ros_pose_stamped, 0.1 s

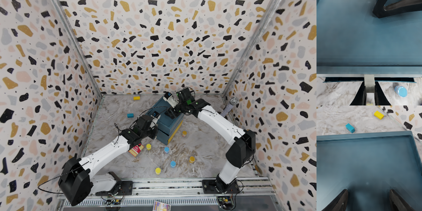R 385 -18 232, 45 50 -74, 75 -66 1, 60. L 294 71 183, 62 -45 -64, -58 -81 0, 14. Camera -121 67 885, 64 -2 -77, -1 -100 1
right_pose: {position: {x: 0.3852, y: -0.0182, z: 0.2318}, orientation: {x: -0.851, y: -0.385, z: -0.329, w: 0.143}}
right_gripper: {position: 0.0603}
left_pose: {position: {x: 0.2944, y: 0.0709, z: 0.1832}, orientation: {x: 0.862, y: -0.277, z: 0.404, w: 0.132}}
left_gripper: {position: 0.0143}

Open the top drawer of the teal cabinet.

right_pose: {position: {x: 0.3788, y: -0.0219, z: 0.2094}, orientation: {x: -0.864, y: -0.388, z: -0.292, w: 0.135}}
right_gripper: {position: 0.0597}
left_pose: {position: {x: 0.2643, y: 0.0944, z: 0.1822}, orientation: {x: 0.862, y: -0.274, z: 0.408, w: 0.129}}
left_gripper: {position: 0.0000}
